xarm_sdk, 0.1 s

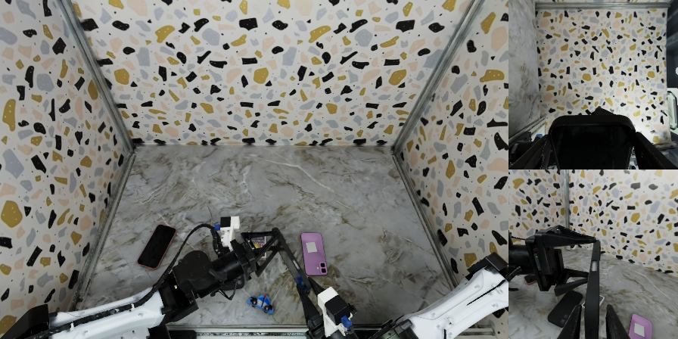R 59 -56 289, 88 47 0, 47 -88 8, 23. L 159 10 281, 47 -88 9, -5 8 100, 74. Camera -138 62 889, 65 -1 -76, 0 -100 1
right.set_servo_cartesian([58.9, -55.7, 288.5, 90.3, -85.1, 118.0])
right.set_gripper_position(213)
left.set_servo_cartesian([159.3, 10.1, 281.3, 84.7, -0.3, 27.9])
left.set_gripper_position(676)

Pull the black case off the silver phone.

right.set_gripper_position(191)
left.set_servo_cartesian([159.6, 10.2, 281.4, 84.7, -0.3, 27.9])
left.set_gripper_position(548)
